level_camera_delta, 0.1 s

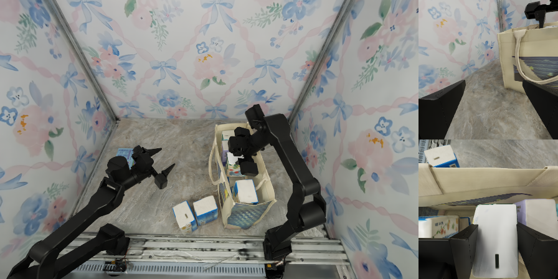R 107 598 394, -44 90 8, -6 -12 99, 39. L -168 615 409, 69 17 70, 68 18 -71, 85. Camera 867, 1 77 63, 100 -1 0

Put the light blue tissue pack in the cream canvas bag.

R500502504499500500461 L497502501497499501500
